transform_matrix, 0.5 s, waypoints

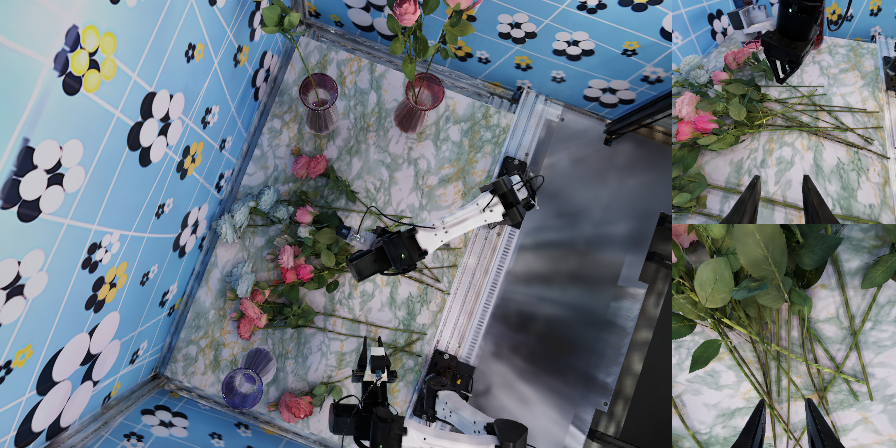R 323 2 141, 20 0 -98, -8 -100 -2, 27. L 245 216 220, 30 -83 -47, -94 -34 0, 29. Camera 405 40 1210, 2 -6 -100, -93 -36 0
right matrix: 0.977 -0.079 0.197 0.323 -0.081 -0.997 0.004 0.002 0.196 -0.020 -0.980 0.141; gripper: 0.027
left matrix: 0.161 -0.939 0.303 0.245 -0.438 -0.343 -0.831 0.216 0.884 0.001 -0.467 0.220; gripper: 0.029

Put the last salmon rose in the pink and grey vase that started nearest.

right matrix: 0.981 -0.070 0.180 0.319 -0.066 -0.997 -0.029 -0.002 0.182 0.017 -0.983 0.130; gripper: 0.026
left matrix: 0.160 -0.939 0.303 0.245 -0.438 -0.343 -0.831 0.215 0.885 0.001 -0.466 0.220; gripper: 0.030
